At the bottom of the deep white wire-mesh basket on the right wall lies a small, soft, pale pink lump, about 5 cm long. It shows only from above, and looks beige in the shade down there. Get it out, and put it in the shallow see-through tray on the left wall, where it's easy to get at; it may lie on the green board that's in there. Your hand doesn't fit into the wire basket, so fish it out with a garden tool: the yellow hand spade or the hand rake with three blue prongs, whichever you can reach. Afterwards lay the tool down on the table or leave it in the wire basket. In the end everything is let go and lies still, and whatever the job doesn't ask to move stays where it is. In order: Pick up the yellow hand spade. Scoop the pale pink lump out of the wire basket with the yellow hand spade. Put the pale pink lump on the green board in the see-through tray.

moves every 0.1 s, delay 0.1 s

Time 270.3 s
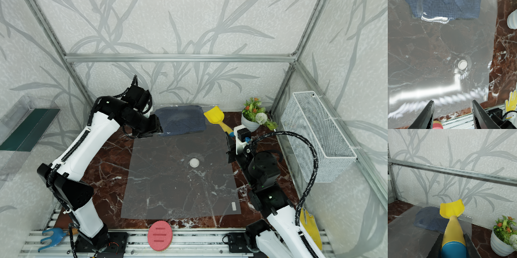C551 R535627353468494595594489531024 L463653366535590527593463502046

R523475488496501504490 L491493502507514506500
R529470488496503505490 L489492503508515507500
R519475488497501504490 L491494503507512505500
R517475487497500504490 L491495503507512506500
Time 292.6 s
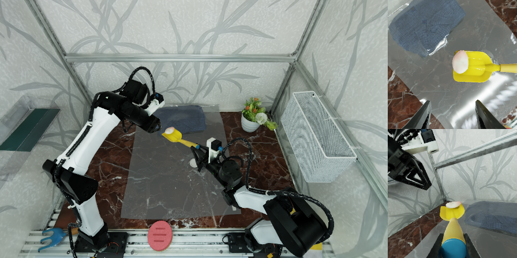C551 R502659359434487574570525567024 L459652375529589535579498439054

R490490499505498504490 L504503503
R490491500505498503490 L504503502
R492490500505498504490 L504502502
R492490500505499504490 L504502502
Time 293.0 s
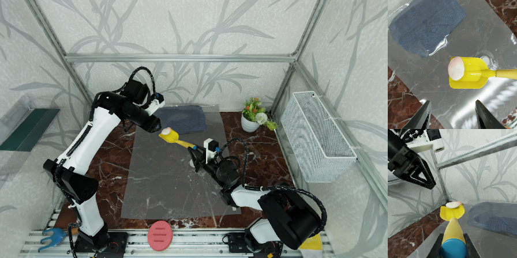C551 R499659359433486572568524569024 L459652375529589535579498439054

R492490499504498504490 L503502502
R492490499504498503490 L503503502
R495489500504499503490 L501502501
R497488499504499503490
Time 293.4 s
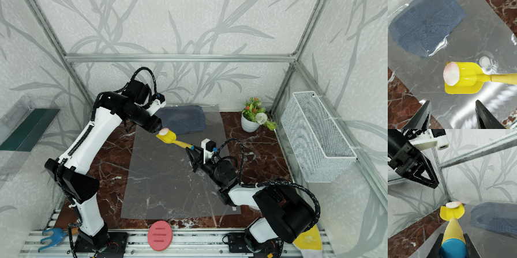C551 R496660359431485571567524570024 L460652375529589535579498439054

R498489499504500503490
R499490499503500503490
R499490499503500503490
R500491500503500503490
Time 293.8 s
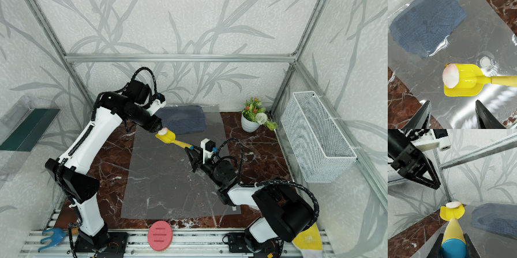C551 R496660359431484571567524571024 L460652375528589535579499439054

R500492500503500502490
R500494500
R500497500
hold
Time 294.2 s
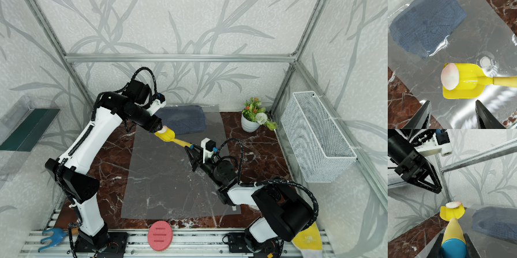C551 R496658359431481570566523571024 L460652375528589535579499439054

hold
hold
hold
L503511504503501505500
L506521509505502510500
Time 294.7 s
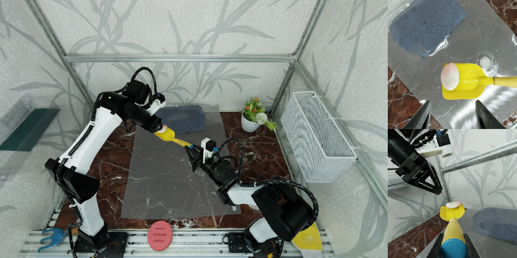C551 R496657359431480570566523571024 L460652376528589535579499439054

L505520508504502510500
L503519510505502510500
L501518512505501509500
L499520512504501509500
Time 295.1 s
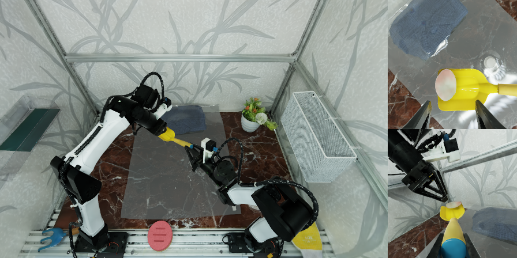C551 R496657359431480570566523571024 L464658377522590538578507437054

L499519511503500508500
L500516510503501506500
L500515507502501505500
L500514507501501504500
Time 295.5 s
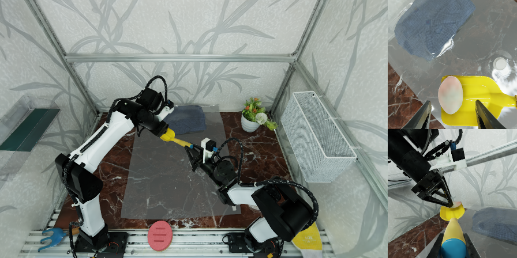C551 R496657359431480570566523571024 L463662380517590540577513438054

L499511505501501503500
L500511505
L500512504
L500512504
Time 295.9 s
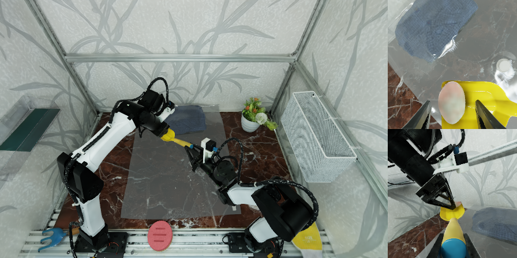C551 R496657359431480570566523571024 L464665381516590542577515438054

L499512503
L499511502499501503500
L498508501
L498507501
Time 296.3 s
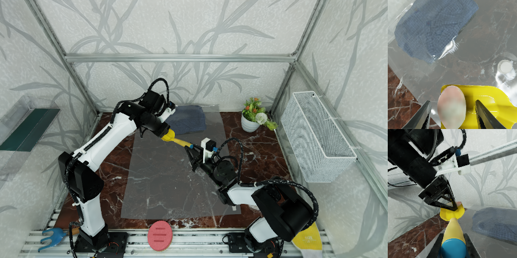C551 R496657359431480570566523571024 L464666382516589542577515438054

L498506500
L498505500499501502495
L498505500499501502495
L499505500499501501492
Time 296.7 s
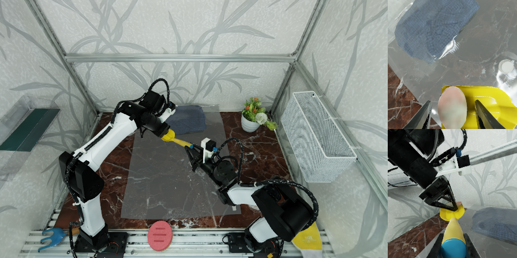C551 R496657359431480570566523571024 L464666382515590542577516438053

L499504500499500501492
L499502499500500501492
L499501500500500500492
L499500500500500500492
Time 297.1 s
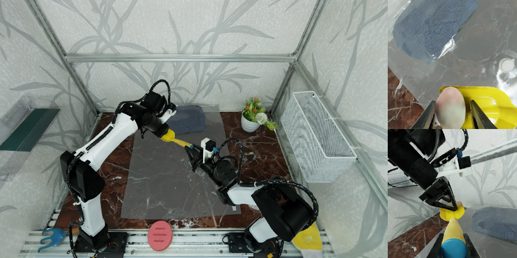C551 R496658359431481570566523571024 L464668382515590541576516437040

R500498499 L499498500500500500492
R500498499 L498498501500499500492
R501498499 L497498501501499500492
R501498499 L496498502501499501492
